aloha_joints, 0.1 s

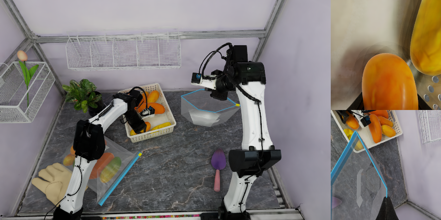R joints 1 109 138 -86 -20 -77, 418 -243 340, 53 35 -77, 85 -21 48, 1. L joints -25 144 129 -71 13 31, 439 62 26, -5 -25 -97, -83 -53 18, 52. Camera -121 -60 875, 63 -1 -77, -3 -100 -1
[-0.435, 2.510, 2.254, -1.244, 0.231, 0.548, 0.58, 0.016, 1.902, 2.413, -1.495, -0.341, -1.348, 0.01]

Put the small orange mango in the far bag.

[-0.433, 2.505, 2.257, -1.247, 0.230, 0.549, 0.52, 0.016, 1.902, 2.413, -1.495, -0.341, -1.348, 0.00]
